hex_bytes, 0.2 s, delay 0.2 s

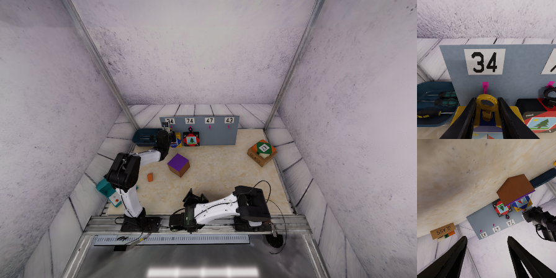R -70 757 269, -3 50 87, -86 -46 23, 64. L -274 694 686, -2 20 98, 100 -1 2, 33. Camera 893, 0 75 66, 100 0 0

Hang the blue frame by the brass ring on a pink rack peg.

800800800800800800413801800807800800800FFF
